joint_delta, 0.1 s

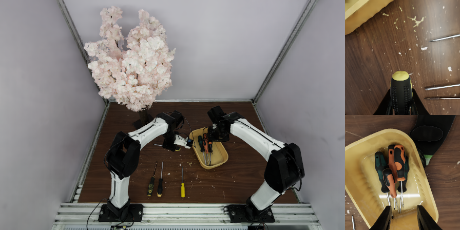R joints 25 97 80 -58 7 27, 337 -169 132, 24 -2 -97, -5 -100 1, 35. L joints -35 113 91 -63 9 68, 305 60 91, -5 -18 -98, -97 24 0, 23. Camera -116 65 881, 64 0 -77, 0 -100 0

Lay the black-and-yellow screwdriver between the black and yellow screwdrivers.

R500500500500500500499 L471484459458532627489
